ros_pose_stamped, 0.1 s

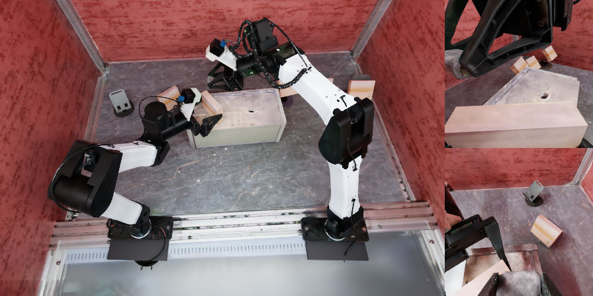R 392 78 263, 3 88 -48, 100 -3 1, 35. L 338 85 198, 57 -82 -7, -82 -57 1, 87. Camera -138 35 845, 46 2 -89, 1 -100 -1
right_pose: {position: {x: 0.3924, y: 0.0777, z: 0.2635}, orientation: {x: -0.614, y: -0.603, z: -0.369, w: 0.351}}
right_gripper: {position: 0.0353}
left_pose: {position: {x: 0.3385, y: 0.0854, z: 0.1979}, orientation: {x: 0.649, y: -0.337, z: 0.604, w: 0.318}}
left_gripper: {position: 0.0869}

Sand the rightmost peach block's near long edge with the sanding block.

right_pose: {position: {x: 0.4015, y: 0.0433, z: 0.2364}, orientation: {x: -0.612, y: -0.600, z: -0.374, w: 0.355}}
right_gripper: {position: 0.0306}
left_pose: {position: {x: 0.3385, y: 0.0854, z: 0.1979}, orientation: {x: 0.649, y: -0.337, z: 0.603, w: 0.317}}
left_gripper: {position: 0.0465}
